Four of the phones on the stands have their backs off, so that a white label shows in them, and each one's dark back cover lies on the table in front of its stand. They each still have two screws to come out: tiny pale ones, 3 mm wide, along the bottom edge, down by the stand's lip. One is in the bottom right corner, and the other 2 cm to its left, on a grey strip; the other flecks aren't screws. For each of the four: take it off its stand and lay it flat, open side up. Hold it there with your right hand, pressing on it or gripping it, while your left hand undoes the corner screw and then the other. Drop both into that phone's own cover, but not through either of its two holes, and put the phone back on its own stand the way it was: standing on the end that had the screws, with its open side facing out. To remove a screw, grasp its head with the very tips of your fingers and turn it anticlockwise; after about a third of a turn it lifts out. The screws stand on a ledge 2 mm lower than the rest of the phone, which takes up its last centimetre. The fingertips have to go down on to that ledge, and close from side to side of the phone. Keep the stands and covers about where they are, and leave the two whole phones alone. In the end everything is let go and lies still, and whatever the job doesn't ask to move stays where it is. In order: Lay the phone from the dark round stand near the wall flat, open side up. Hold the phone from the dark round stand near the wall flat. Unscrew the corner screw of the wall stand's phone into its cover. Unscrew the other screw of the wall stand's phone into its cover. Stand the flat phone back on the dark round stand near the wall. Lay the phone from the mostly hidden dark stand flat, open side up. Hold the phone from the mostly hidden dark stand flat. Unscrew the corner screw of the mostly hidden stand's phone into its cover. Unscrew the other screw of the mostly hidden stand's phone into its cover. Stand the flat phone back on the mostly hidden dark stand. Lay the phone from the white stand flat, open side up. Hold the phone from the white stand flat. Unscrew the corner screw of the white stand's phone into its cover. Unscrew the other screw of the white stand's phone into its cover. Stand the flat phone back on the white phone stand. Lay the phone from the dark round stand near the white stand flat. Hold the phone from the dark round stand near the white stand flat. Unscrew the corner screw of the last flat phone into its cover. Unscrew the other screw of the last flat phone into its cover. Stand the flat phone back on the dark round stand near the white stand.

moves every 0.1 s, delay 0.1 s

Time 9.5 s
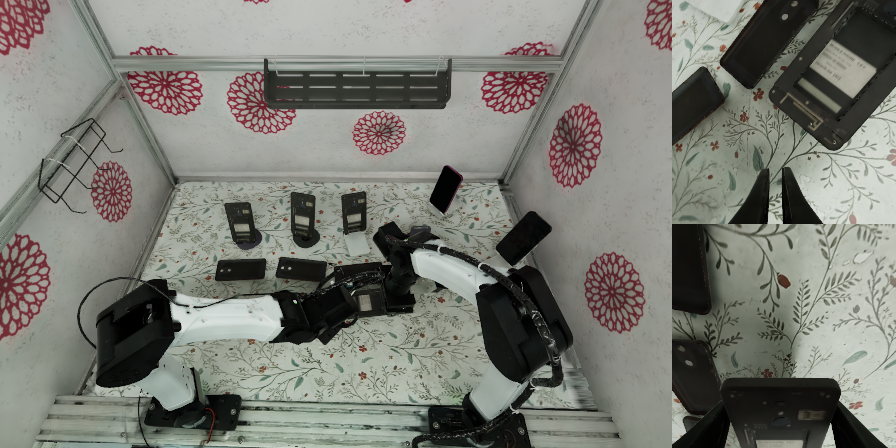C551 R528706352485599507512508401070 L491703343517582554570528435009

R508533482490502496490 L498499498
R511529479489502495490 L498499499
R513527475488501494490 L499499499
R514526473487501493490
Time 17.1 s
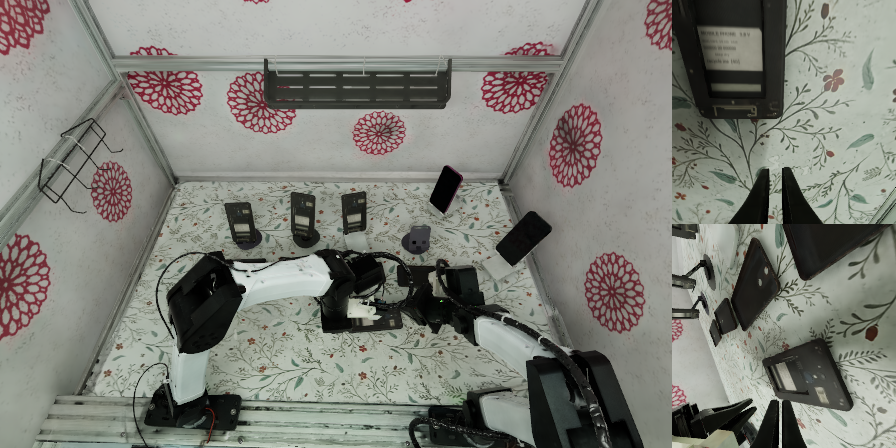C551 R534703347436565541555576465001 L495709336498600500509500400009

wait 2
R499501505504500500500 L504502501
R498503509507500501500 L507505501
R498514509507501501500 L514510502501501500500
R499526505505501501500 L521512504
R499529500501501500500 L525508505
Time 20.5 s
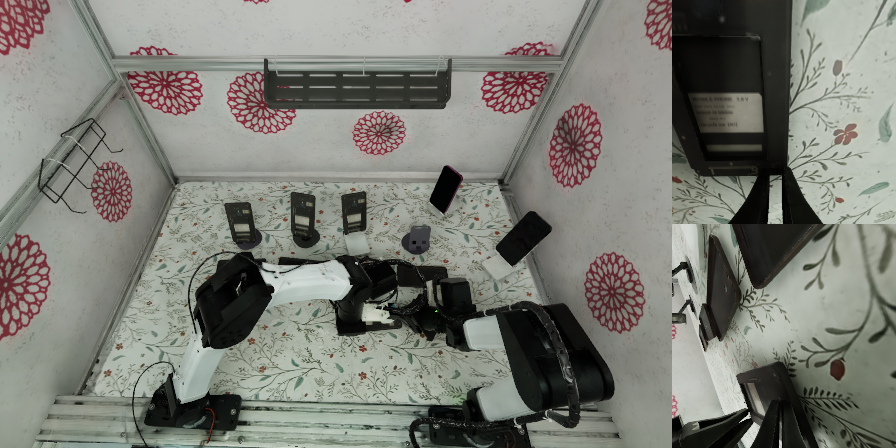C551 R534715348435563543553578466001 L503716338497600501507501400009

R501504496 L497503499
R501504496 L498502499
R501504496 L498501499
R501504496 L498501499
R501504496 L498501499
R501504496 L498501499
R501504496 L498501499
R501504496 L498501499
R501504496 L498501499
R501504496 L498501499
R501504496 L498501499
R501504496 L498501499
R501504496
R501504496
R501504496 L499500499500500500491
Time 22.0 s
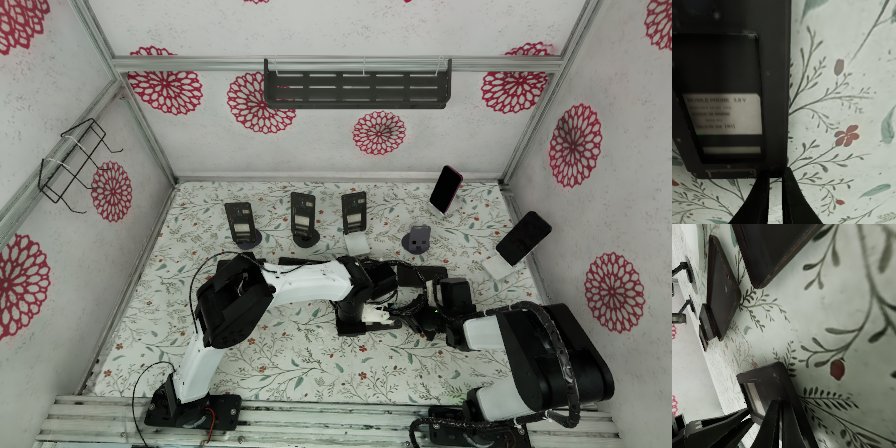C551 R534715348435563543553578466001 L503717338497600500507501400009

R501504496 L499500499500500500491
R501504496
R501504496
R501504496
R501504496
R501504496
R501504496
R501504496
R501504496
R501504496 L500500500500486500500
R501504496 L500500500500472500500
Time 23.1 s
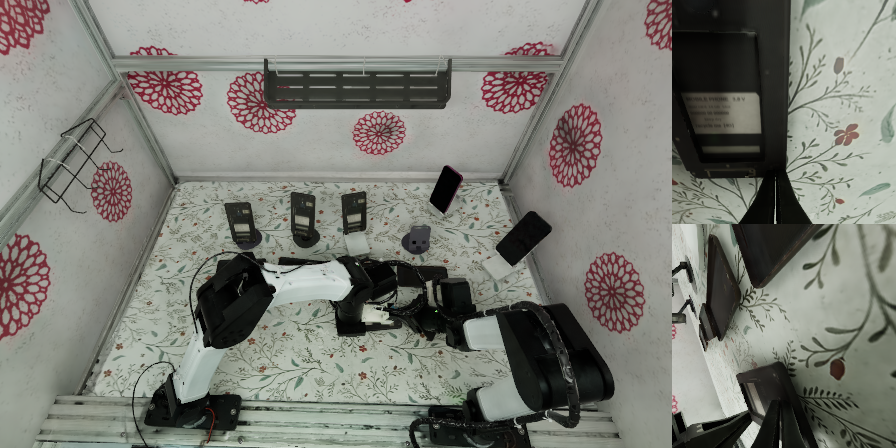C551 R534715348435563543553577466001 L503717338496600500508501400001

R501504496 L500500500500454500500
R501504496 L500500500500442500500
R501504496 L500500500500434500500
R501504496 L500500500500429500500
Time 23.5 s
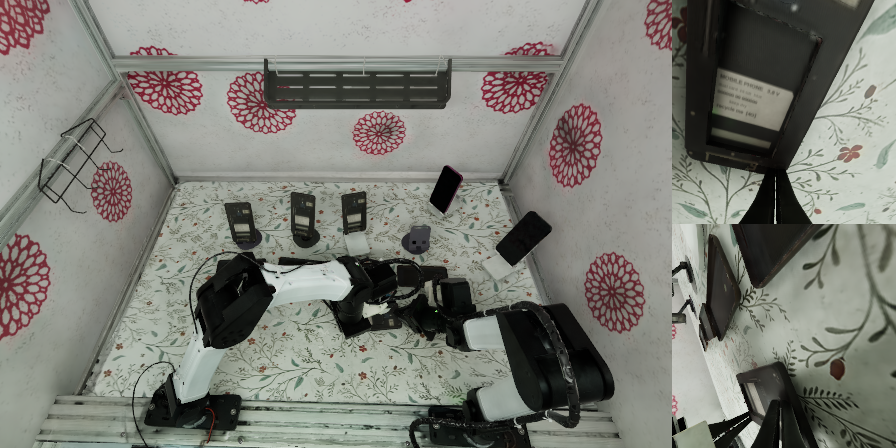C551 R534715348435563543553578466001 L503717337496600499545501411001

R501504496 L500500501500427501500
R502504496 L500500502501426501500
R502504496 L500499504501426502500
R501504496 L500499505501426502500
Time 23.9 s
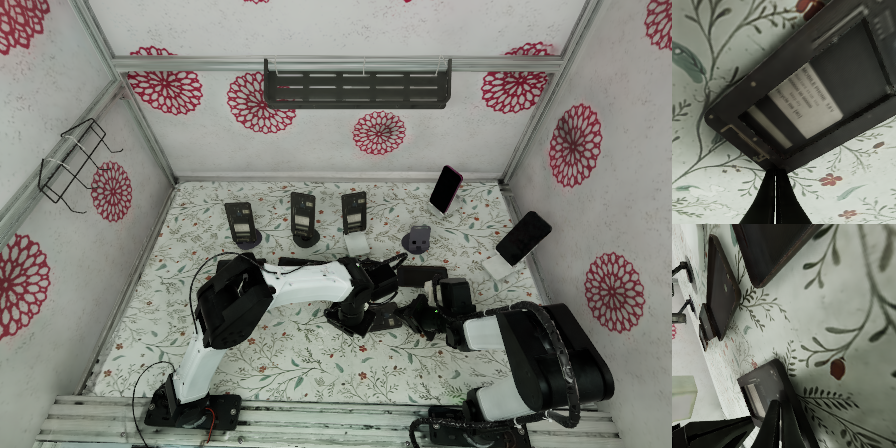C551 R534715348435563543553578466001 L504717335498600497590501457001

R501504497 L500499506501429502500
R501504497 L499498506501432501500
R502504497 L499498506500440501500
R502504497 L498498506500446501500
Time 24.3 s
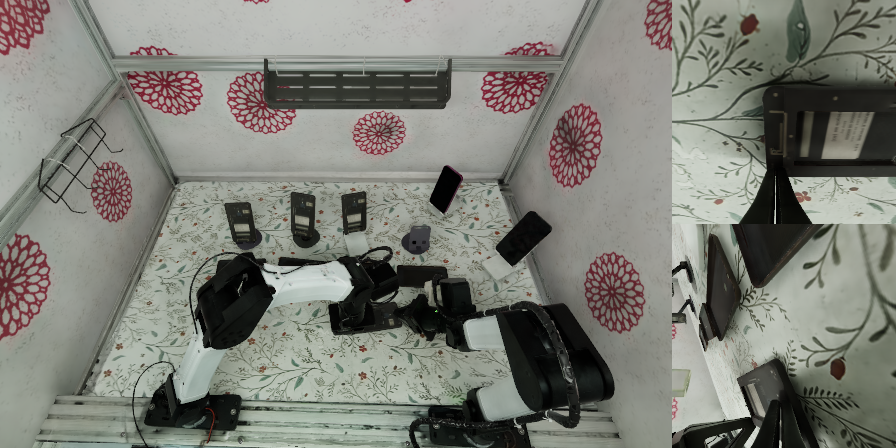C551 R534715348435563543553578466001 L505716335499600496598502521001

R501504496 L498496506500462501500
R501504497 L498494505500474501500
R502504497 L497486505500487500500
R502504497 L496479506500494500500
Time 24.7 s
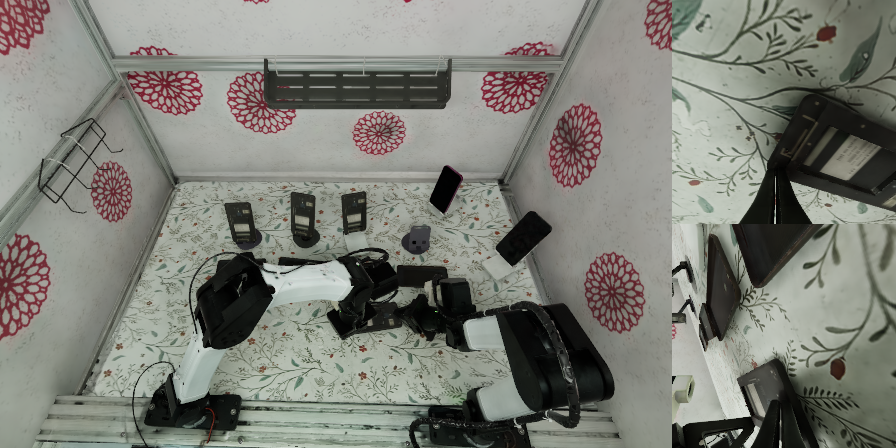C551 R534715348435563543553578466001 L505716335499600496585503553001

R502504497 L501474511503505498500
R502504497 L506469517507513497500
R502504497 L519469526514524493500
R502504497 L531469534521533489500
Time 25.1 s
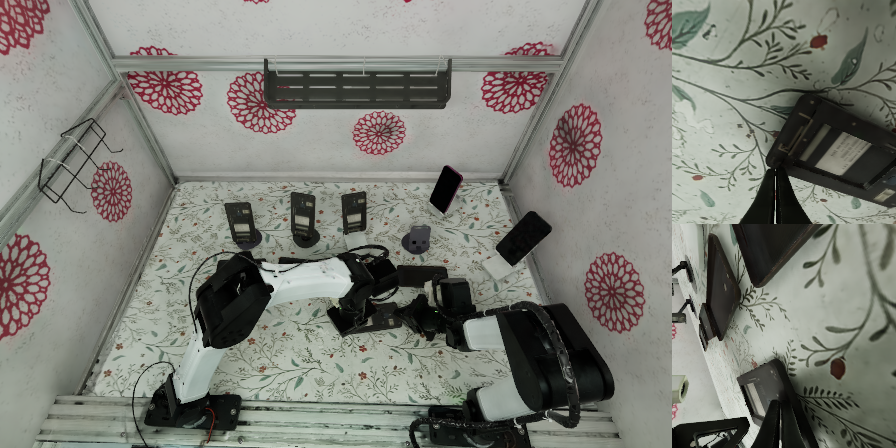C551 R534715348435563542553578466001 L505714337499600498586502551001

R502504497 L543469540527542485500
R502504497 L553468545531548483500
R502504497 L558465548535551482500
R502504497 L560463549538553482500
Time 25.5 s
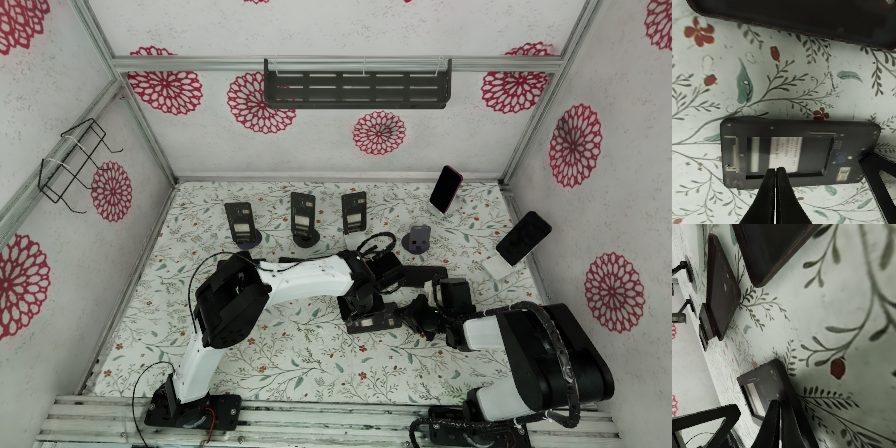C551 R534715348435563542553578466001 L514712346512598514598486515001

R502504497 L559463547538553482500
R502504497 L557463544538553482500
R502504497 L556463543536552482500
R502504497 L555464542535551481500
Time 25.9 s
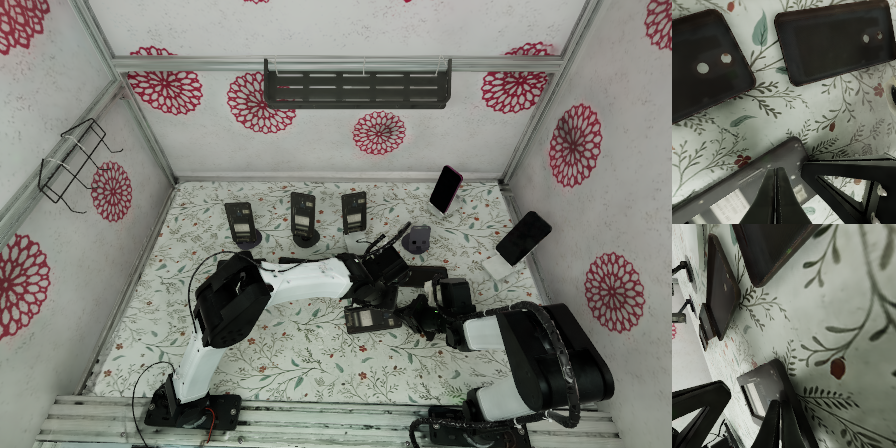C551 R534715348435563542553578466001 L526709354532591527591477467001

R502504497 L550471539531546483500
R502504497 L545481533527542485500
R502504497 L539487528522534487500
R502504497 L537483527519527487500
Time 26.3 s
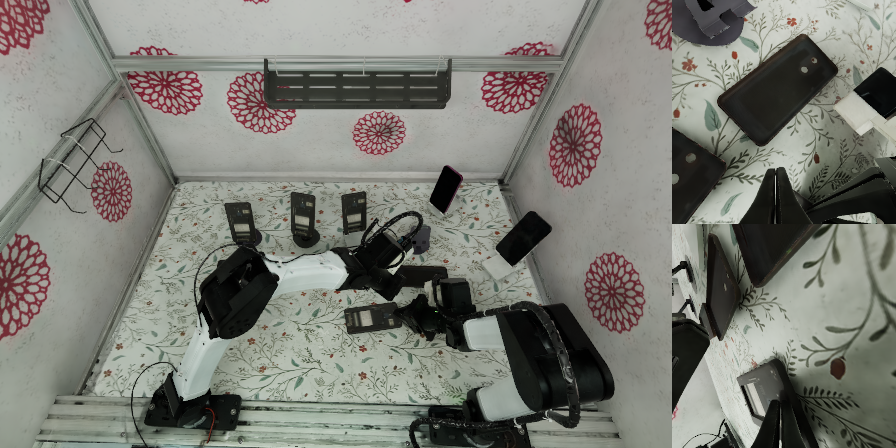C551 R534715348435563542553578466001 L537709364555579526563481425001

R502504497 L531482524516519487500
R502504497 L526485521512512488500
R502504497 L520488517509508490500
R502504497 L517490514508505492500
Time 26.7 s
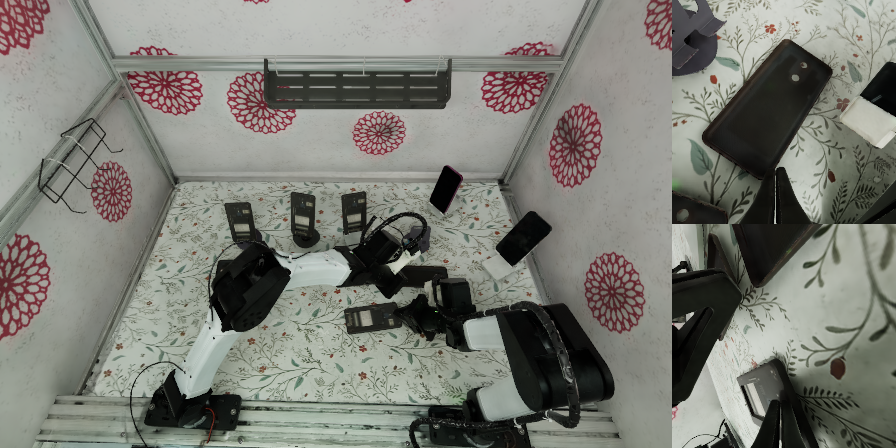C551 R534715348435563542553578466001 L540712368561576522549484415001

R502504497 L515487514507504492500
R502504497 L515484514507503491500
R502504497 L514484514507503491500
R502504497 L513485514506502492500
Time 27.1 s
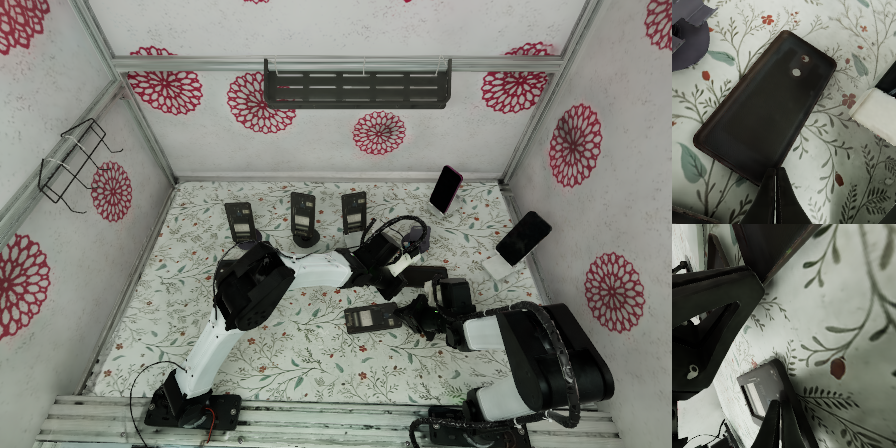C551 R534715348435563542553578466001 L541715368562576520547485413001

R502504497 L512486513506502493500
R502504497 L511486512506502493500
R502504497 L512485512506502493500
R502504497 L512485512506502493500
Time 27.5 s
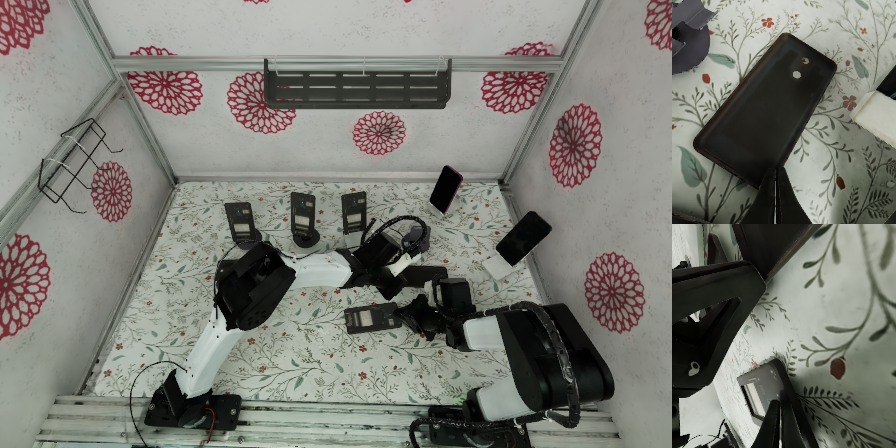C551 R534715348435563542553578466001 L541716368563575521547485413001

R502504497 L511485512506502493500
R502504497 L510485511505502494500
R502504497 L509486509504501495500
R502504497 L508488506503501496500
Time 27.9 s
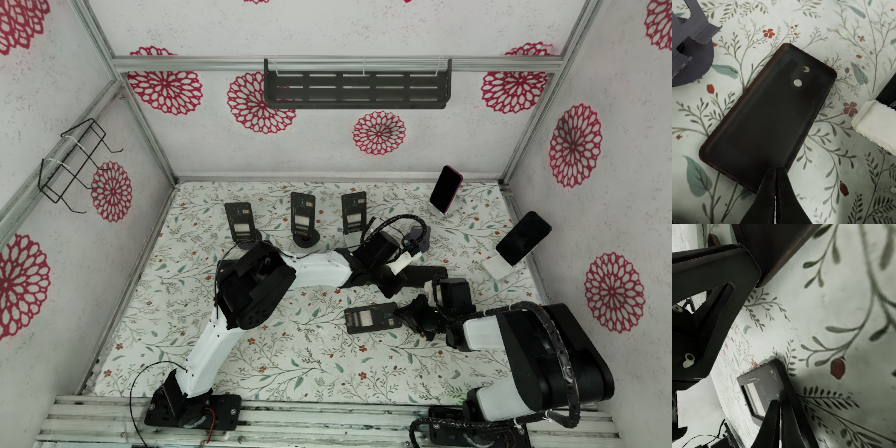C551 R534715348435563542553578466001 L542714370565573522546486412001

R502504497 L506492502502501497500
R502504497 L502497500
R502504497
R502504497
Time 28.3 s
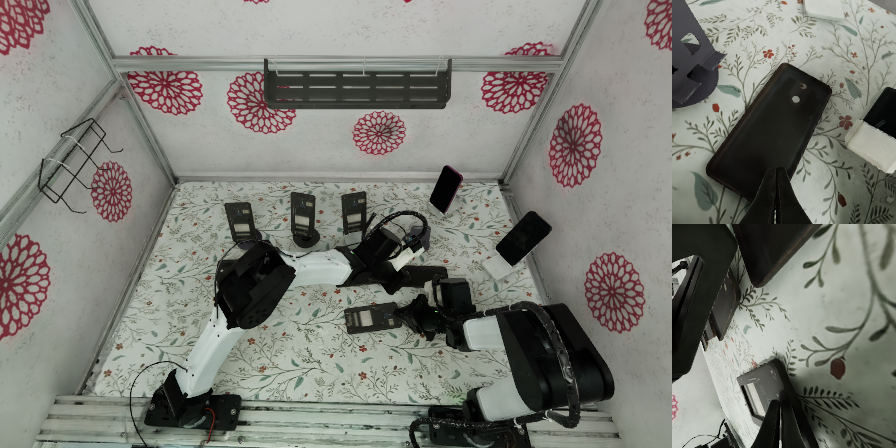C551 R534715348435563542553578466001 L544712372568570523544487411001

R502504497
R502504497
R502504497
R502504497 L499501499499500501514
R502504497 L499501499499500501509
R502504497 L499501499499500501506
R502504497
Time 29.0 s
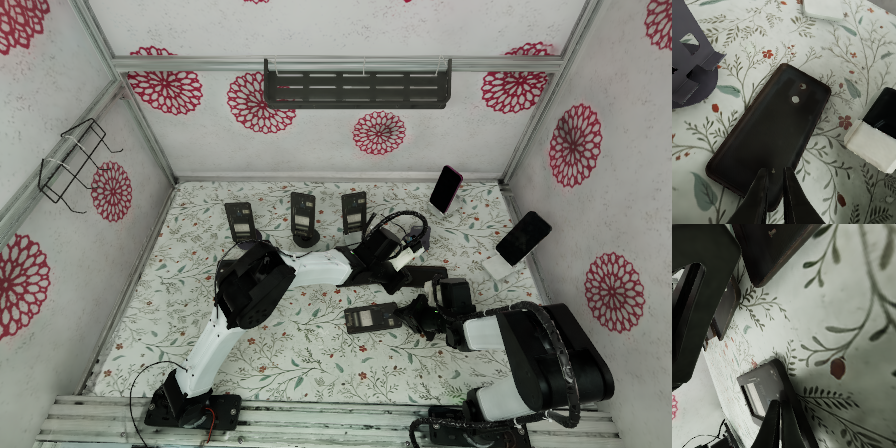C551 R534715348435563542553578466001 L544712372568570523544487411011

R502504497
R502504497
R502504497
R502504497
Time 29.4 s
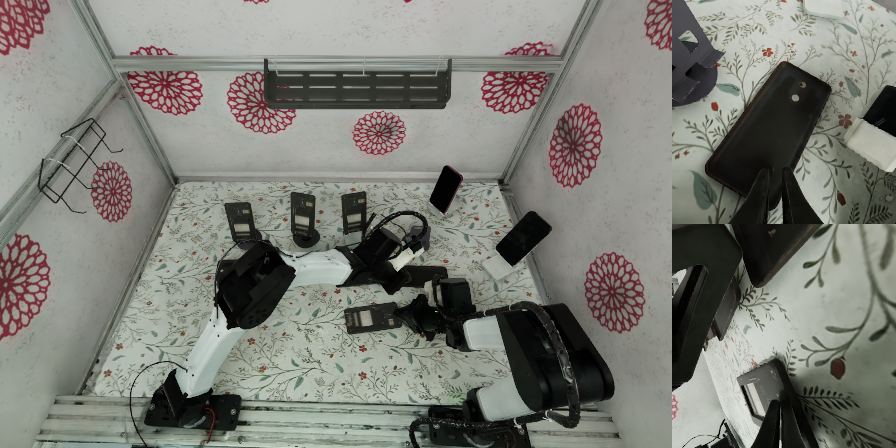C551 R534715348435563542553578466001 L544712371567570523544486411010

R502504497
R502504497 L500495500
R502504497 L500489501
R502504497 L498481499501501501500
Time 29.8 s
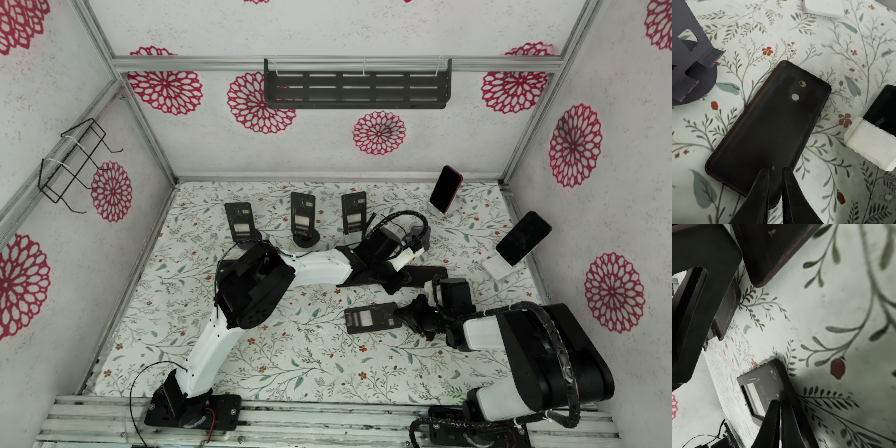C551 R534715348435563542553578466001 L544712371567571522544486411010

R502504497 L495475497502502502500
R502504497 L485476490502506508500
R502504497 L477475484503509512500
R502504497 L464476477503513519500
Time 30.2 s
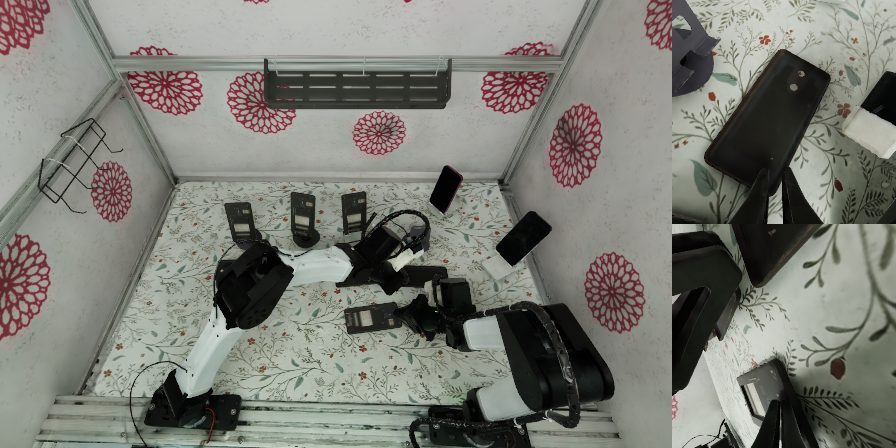C551 R534715348435563542553578466001 L542712370564574520543487411010

R502504497 L453481471503515525500
R502504497 L438490462501517533500
R502504497 L427498455499518539500
R502504497 L423502453497518541500
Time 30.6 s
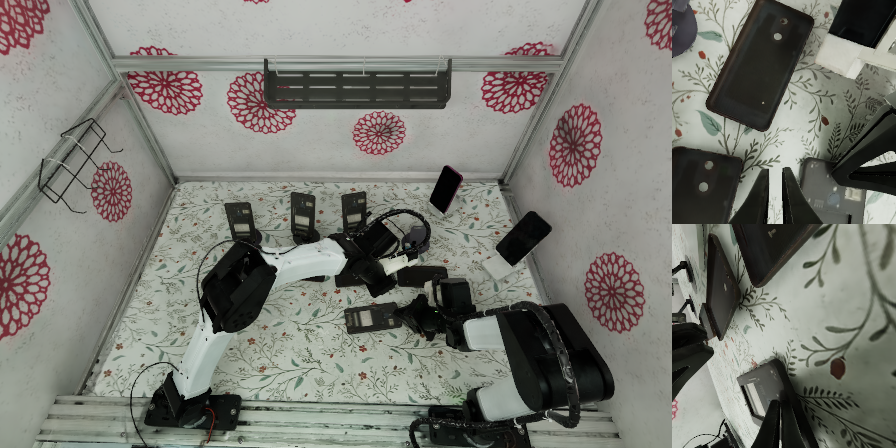C551 R534715348435563542553578466001 L529708362546588512531496405010

R502504497 L425502450496517541500
R502504497 L434500455496515535500
R502504497 L442498460496512530500
R502504497 L456500472498509522500
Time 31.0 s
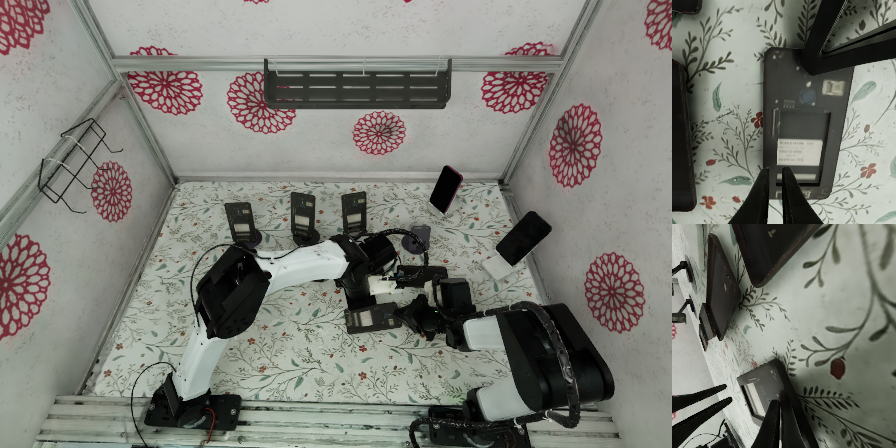C551 R534715348435563542553578466001 L511711349514599501516499401010

R502504497 L465505479499507517500
R502504497 L475508486501505511500
R502504497 L482510490501504507500
R502504497 L486508493501502505500
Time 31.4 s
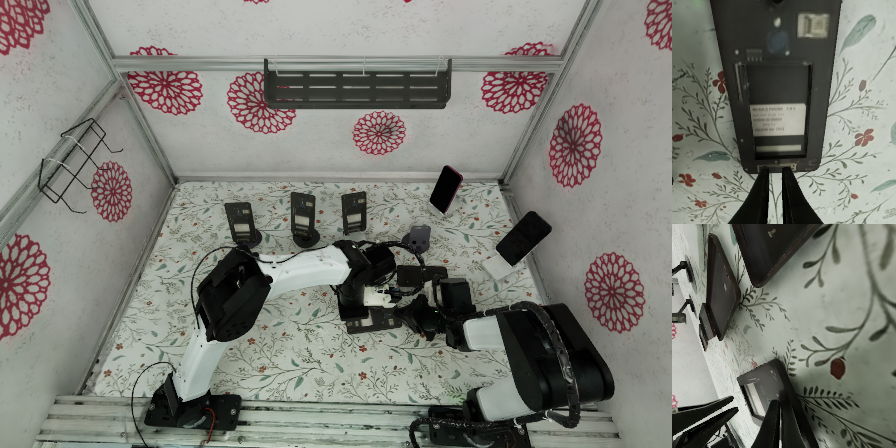C551 R534715348435563542553578466001 L505713345501600500510499400010

R502504497 L490506495502502504500
R502504497 L491504495501501504500
R502504497 L490503494501501504500
R502504497 L489503493500501505500
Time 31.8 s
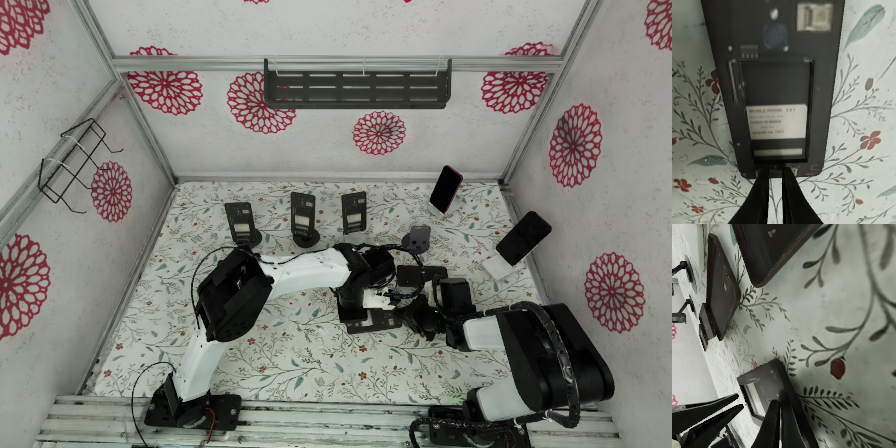C551 R534715348435563542553578466001 L505714345502600501509500400010

R502504497 L488503493500501505500
R502504497 L487503493500501505500
R502504497 L487503493500501505500
R502504497 L489501494500501504500
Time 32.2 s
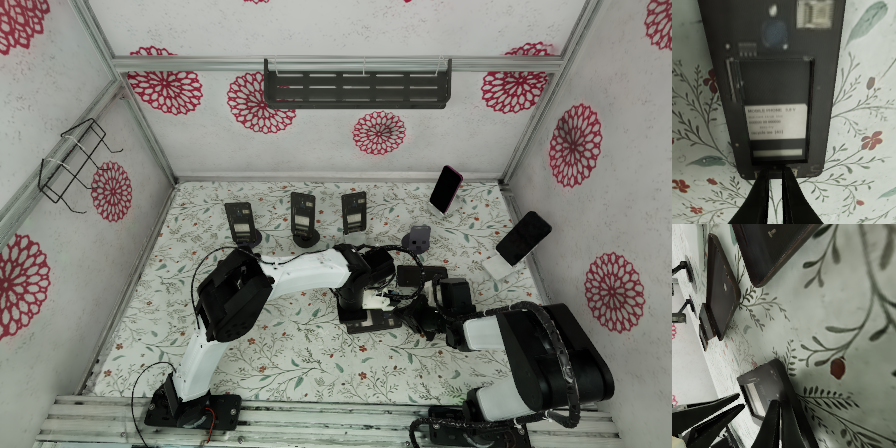C551 R534715348435563542553578466001 L505715345501600501509501400010

R502504497 L494498496
R502504497 L496496498
R502504497 L497496499
R502504497 L498496499
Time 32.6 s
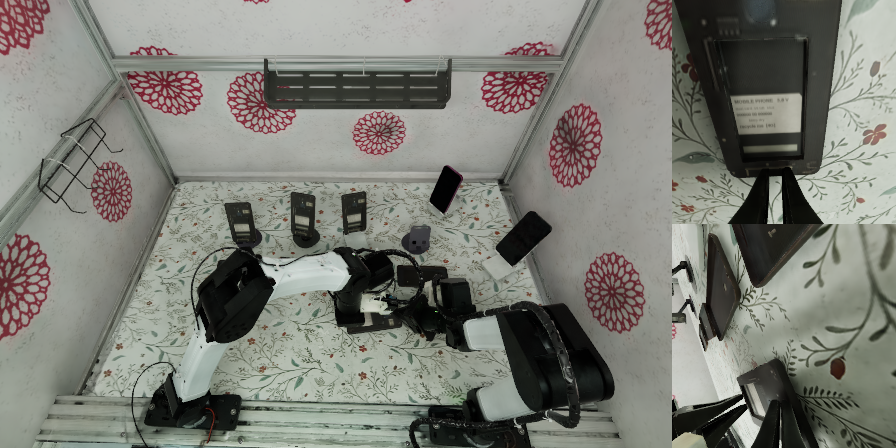C551 R534715348435563542553578466001 L503716343498600501508501400010

R502504497 L500497500
R502504497
R502504497
R502504497
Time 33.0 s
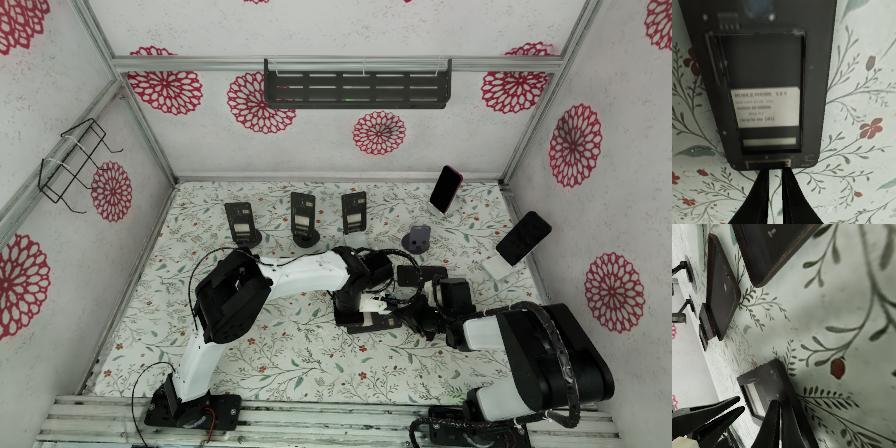C551 R534715348435563542553578466001 L502715343498600501508501400010

R502504497
R502504497 L501501498499500500500
R502504497 L500502495497500500500
R502504497 L500504495497500500500
R502504497 L500505496497500500500
R502504497 L500506496
R502504497 L500507496
R502504497 L499507496497500501500
R502504497 L500507497497500501500
R502504497 L500507497
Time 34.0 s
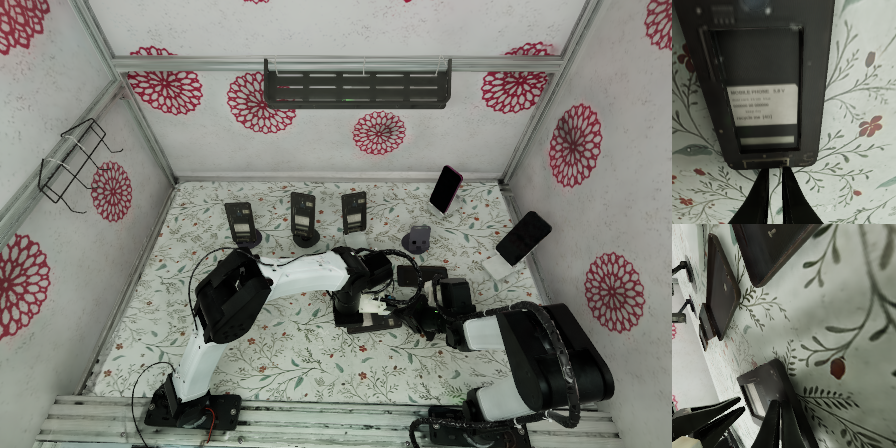C551 R534715348435563542553578466001 L502715342497600500508500400010

R502504497 L500507497
R502504497 L501507497
R502504497 L501507497
R502504497 L500507498
R502504497 L500507498
R502504497 L500505499
R502504497 L500503500
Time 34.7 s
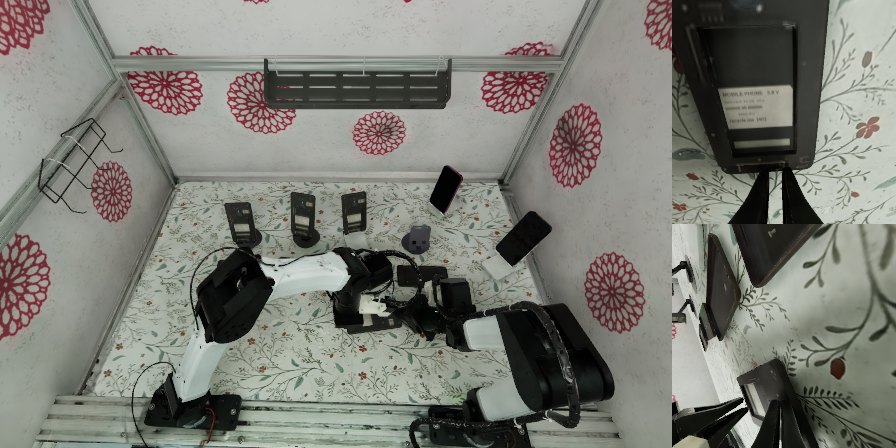C551 R534715348435563542553578466001 L502716342497600498508498400010

R502504497
R502504497
R502504497
R502504497 L501500501500500500490
R502504497 L501500501500500500490
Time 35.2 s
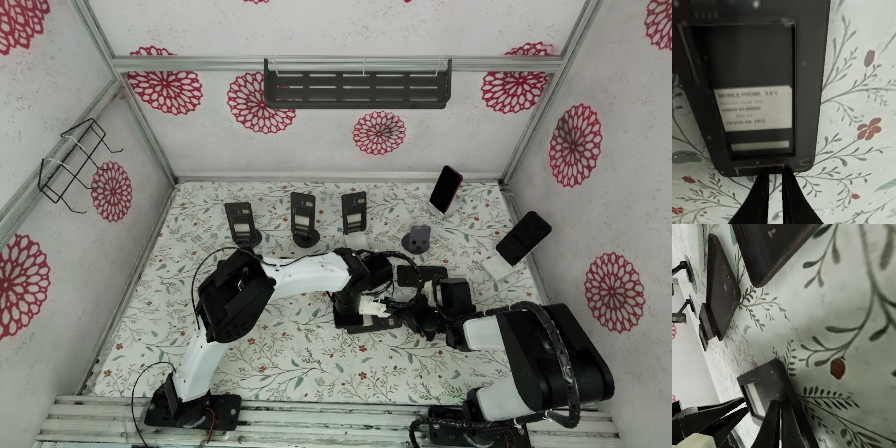C551 R534715348435563542553578466001 L502717342496600498508498400005

R502504497
R502504497
R502504497
R502504497
R502504497
R502504497
R502504497
R502504497
R502504497 L500500500500486500500
R502504497 L500500500500471500500
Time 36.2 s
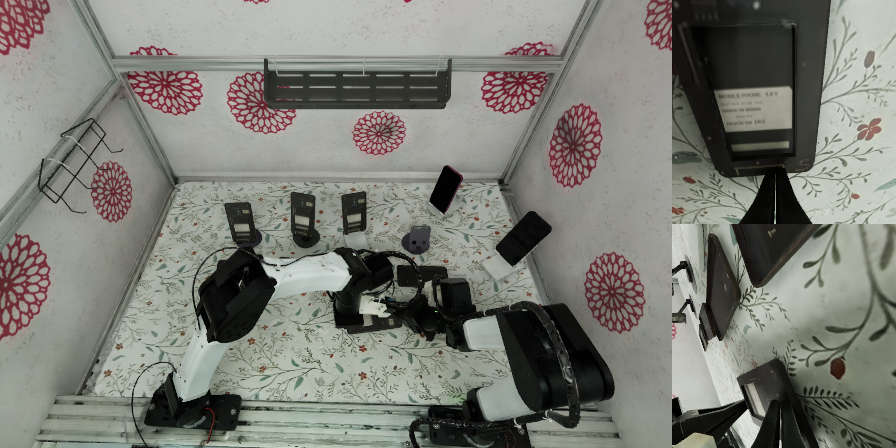C551 R534715348435563542553578466001 L502717342496600497508498400001

R502504497 L500500499500453500500
R502504497 L501500498500441500500
R502504497 L501500498500433500500
R502504497 L501500498501428500500
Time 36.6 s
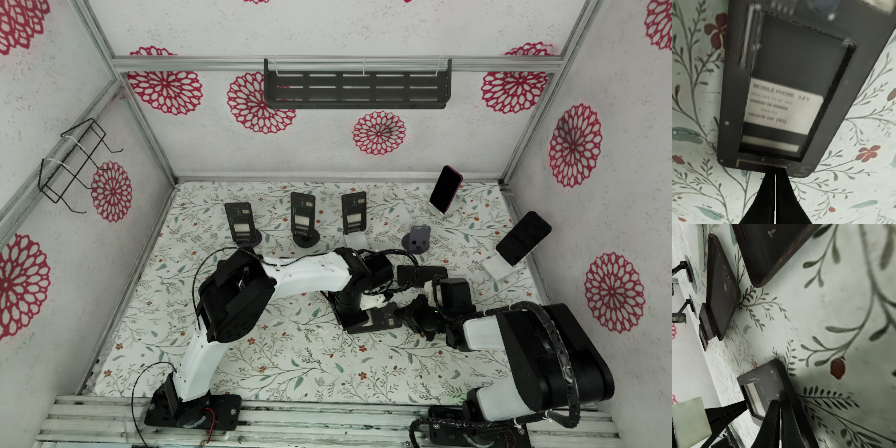C551 R534715348435563542553578466001 L502717341497600496546498411001

R502504497 L501500498501427500500
R502504497 L501500499501426500500
R502504497 L501499500501427500500
R502504497 L501499500501427500500
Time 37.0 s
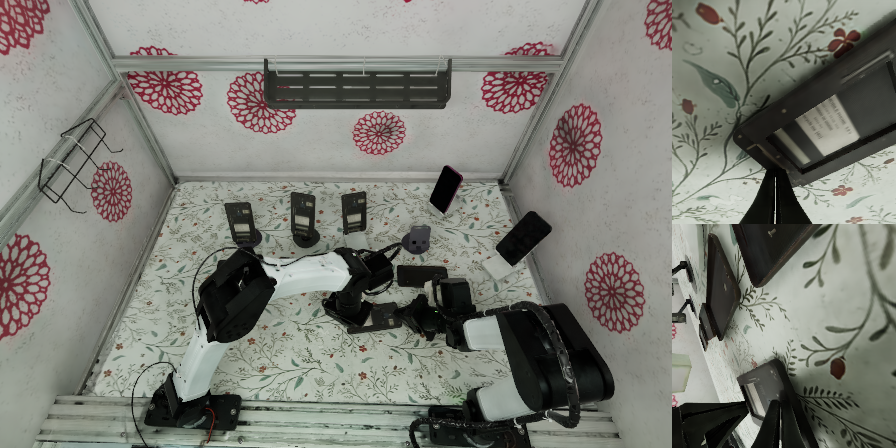C551 R534715348435563542553578466001 L503717340498600495591500459001

R502504497 L501498500501429500500
R502504497 L501498501502431500500
R502504497 L500499501502439500500
R502504497 L500499502502446500500
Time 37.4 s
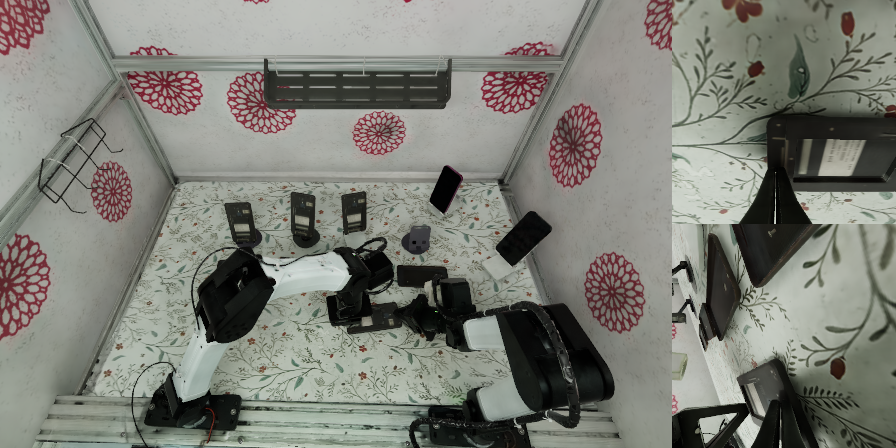C551 R534715348435563542553578466001 L504716340500600495597501522001

R502504497 L499497501503461499500
R502504497 L499494501503474499500
R502504497 L498487501503487499500
R502504497 L497479501503494498500
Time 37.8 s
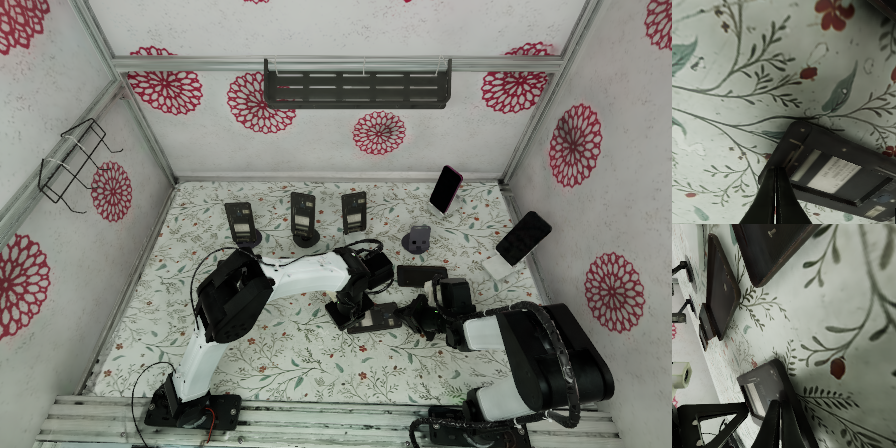C551 R534715348435563542553578466001 L504716340501600495584502555001

R502504497 L503474507506505497500
R502504497 L509468512510513494500
R502504497 L522467522517524491500
R502504497 L531469528523532489500
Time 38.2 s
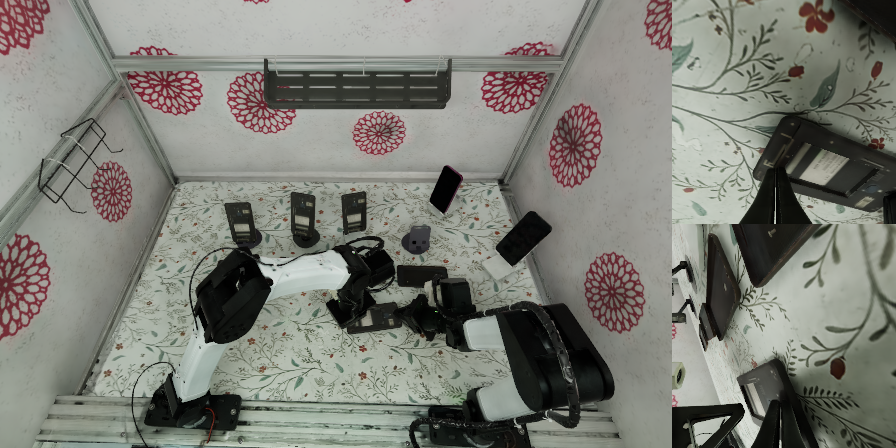C551 R534715348435563542553578466001 L506714342503600498586499551001

R501499498 L541471533529540487500
R501494498499500499500 L549471536533546485500
R501484499500500500500 L552469540536549485500
R502474501 L553468541538550485500
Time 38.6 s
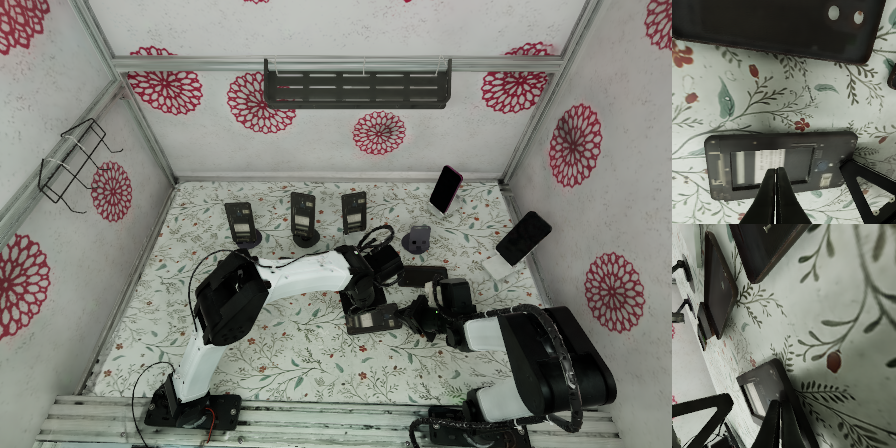C551 R534715348435564542553577465001 L515711348514598512597484520001

R502470504503500501500 L551469539538550486500
R502465510507499502500 L550471536538550486500
R501466515510499503500 L548474533536550486500
R500467518511499503500 L547479532534549486500
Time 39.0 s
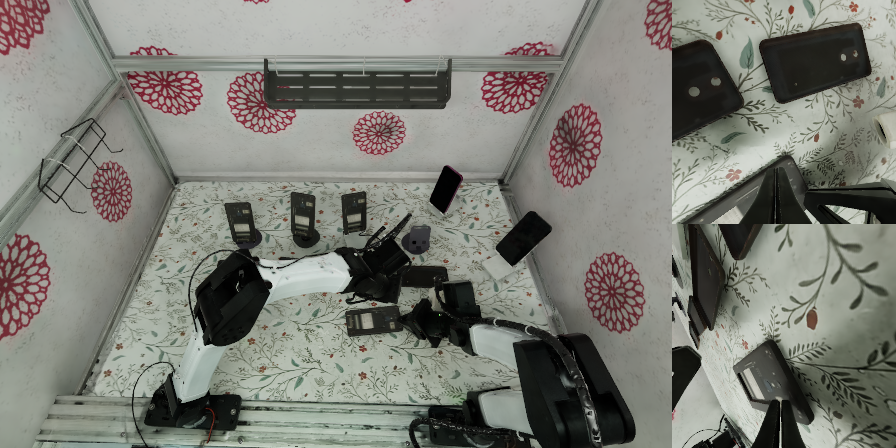C551 R536713342438569537555572458001 L531705358541587528586473458001

R498470520511498504500 L541487531530543488500
R496470522512497504500 L536491528526538489500
R496471524513497504500 L533489524521531489500
R495471523514497504500 L532483523519525488500
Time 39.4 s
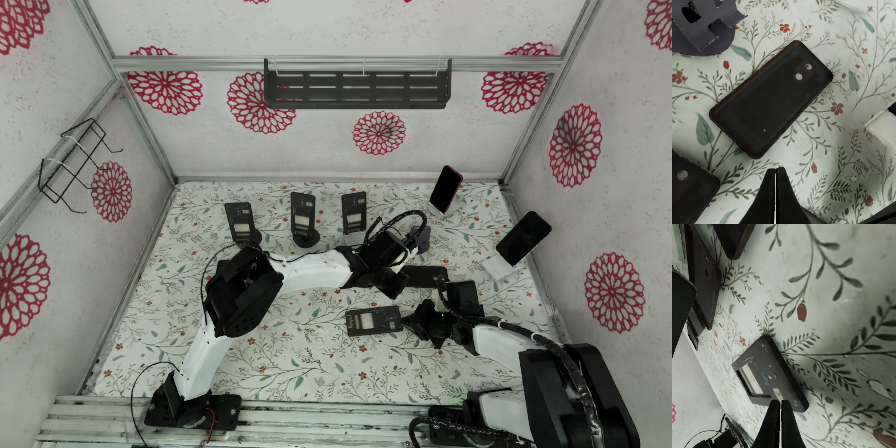C551 R537713341439570536555571456001 L540709366557578525560481422001

R494471524514497504500 L525485520514516489500
R494471524514497505500 L518492516510510491500
R494473522513498505500 L512496512507505493500
R496480515511498504500 L509496510506503493500
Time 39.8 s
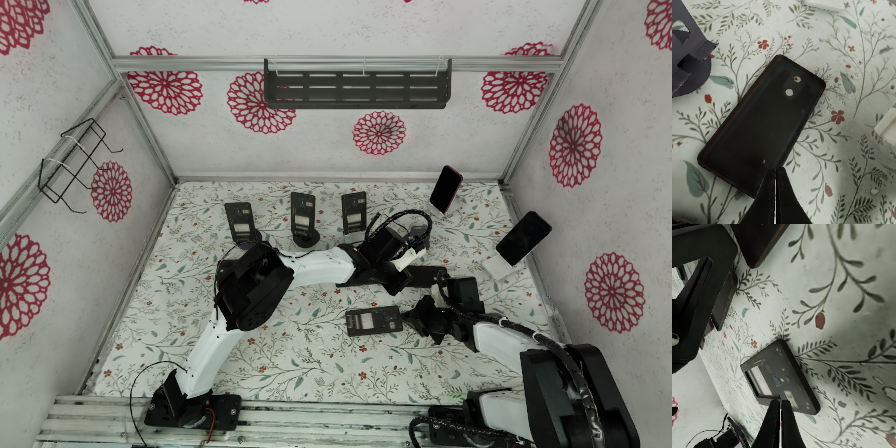C551 R537709344438568539555573459001 L544712369564574520546485412001

R497488508507498502500 L508492510505501493500
R498494504503499501500 L507490510505501493500
R499498502 L505492509504500494500
L504494508504500495500
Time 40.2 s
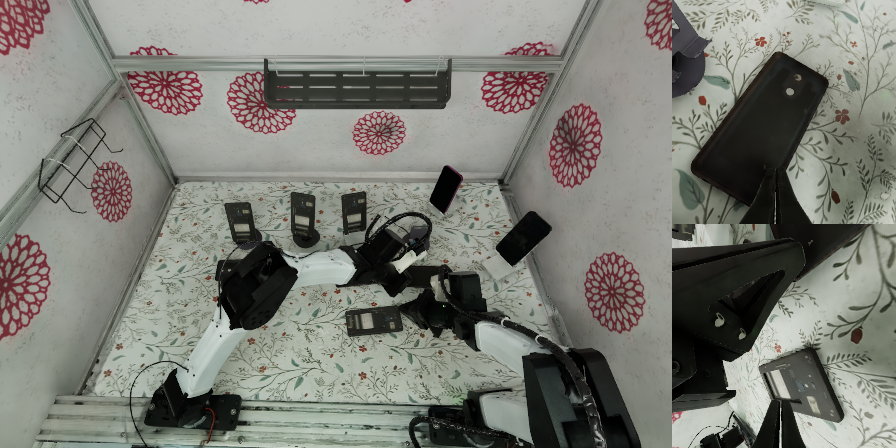C551 R536706347435563542553578466001 L545713370565574520544485411001

L504494507504500495500
L504493507504500495500
L504492507504500495500
L503492507503500495500
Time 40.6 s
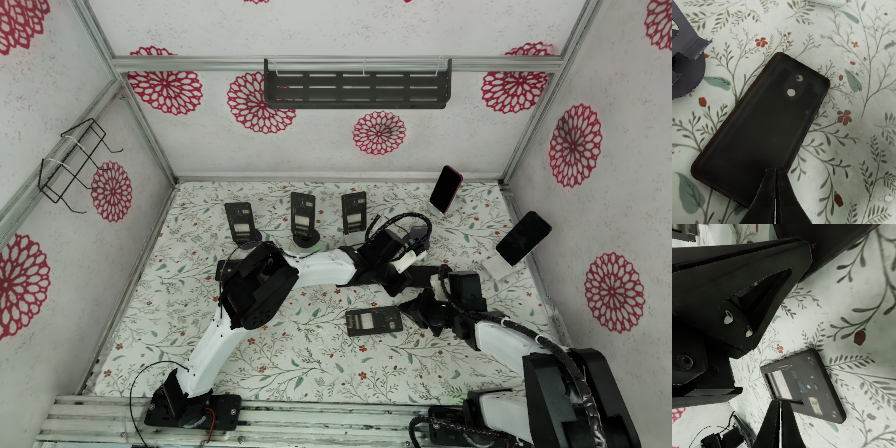C551 R536705347435563543553578466001 L545714370565573520544486411001

L503493506503500496500
L502493506503500496500
L502494504502500497500
L502495502
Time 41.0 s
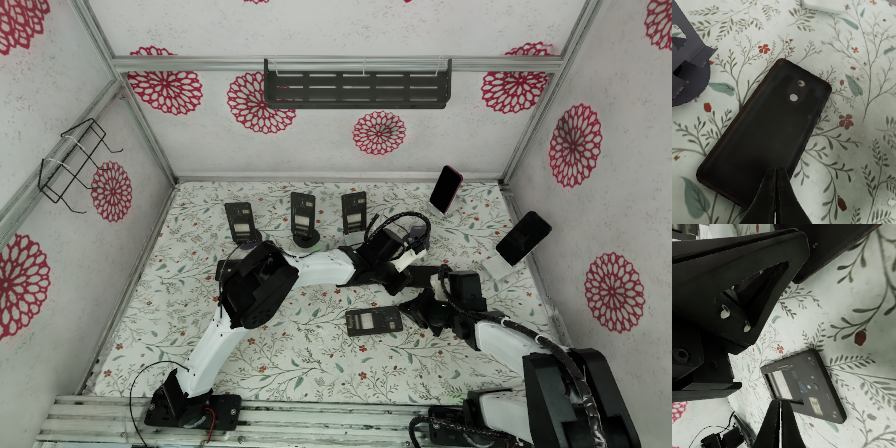C551 R536705347435563543553578466001 L545713371567571522543486411001

L502495501
L501496500
L501496500
L500497500
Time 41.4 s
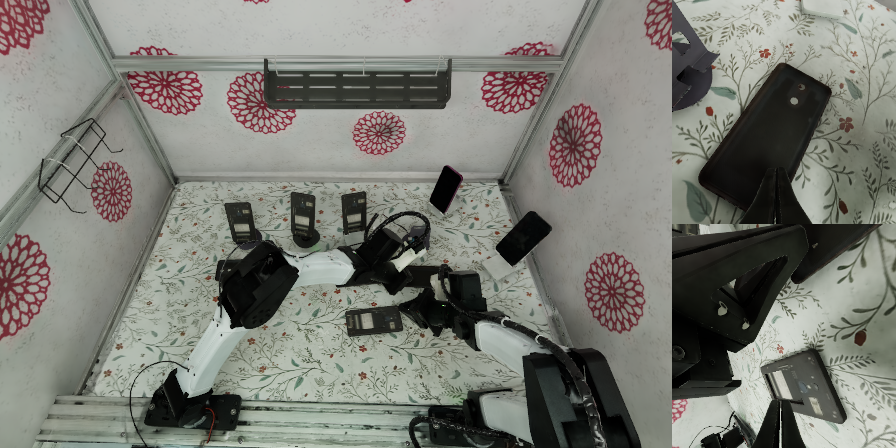C551 R536705347435563543553578466001 L546713372568570522543486411001

L500497500
L500497500
L500497500
L500497500
L500497500
L500497500
L500497500
L500497500
L500498500
L500498500
L500498500
L500498500
L500498500
R500500500500500500540 L501497500500500500514
R500500500500500500540 L501497500500499500510
R500500500500500500540 L501497501501500499506
R500500500500500500540 L501497501
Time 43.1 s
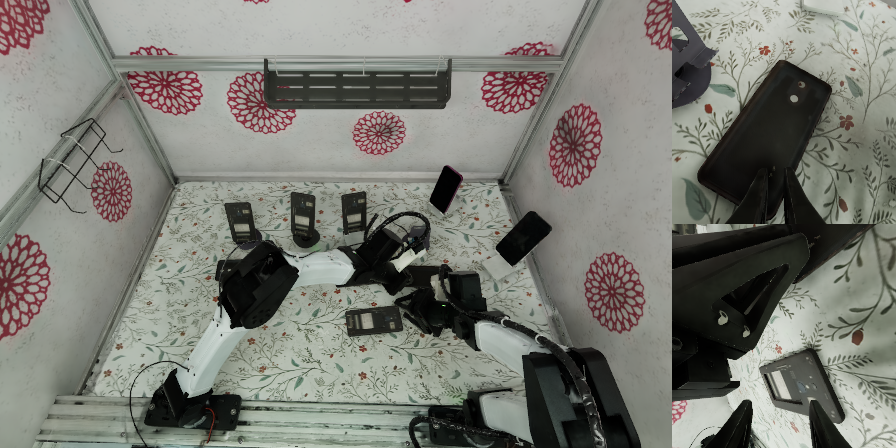C551 R536706347435563543553577466045 L545713371567571522543486411011

R500500500500500500540 L502496501
R500500500500500500523 L502497501
R500500500500500500509 L501497501
L501497501
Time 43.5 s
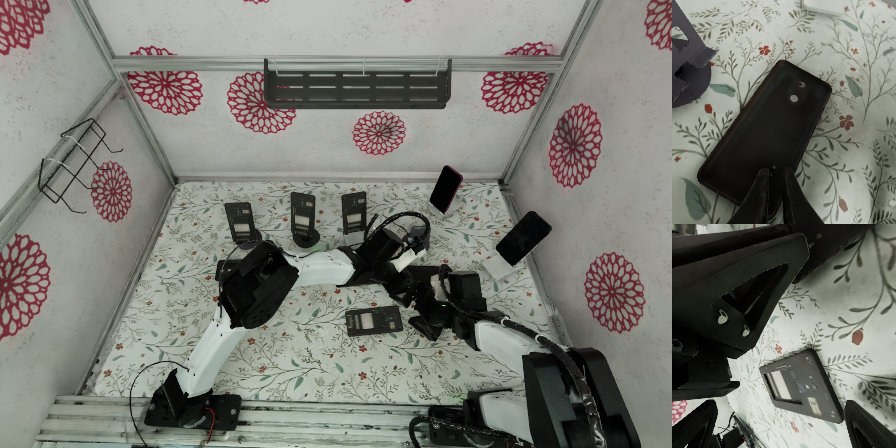C551 R536706347435563543553577466091 L545713371567571522543486411010

L501497501
L501498500
hold
hold
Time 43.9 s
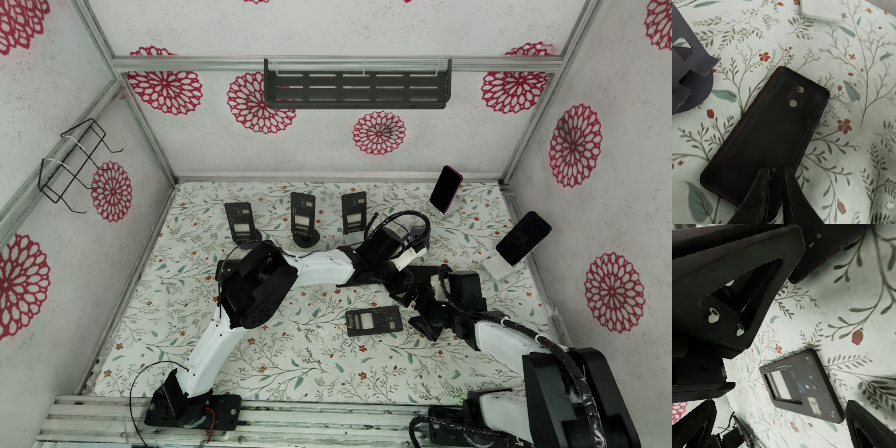C551 R536706347435563543553577466092 L546712372568570522543486411010

L499503499
L498496499
L498489499
L499487503498501504500
L498489506498503507500
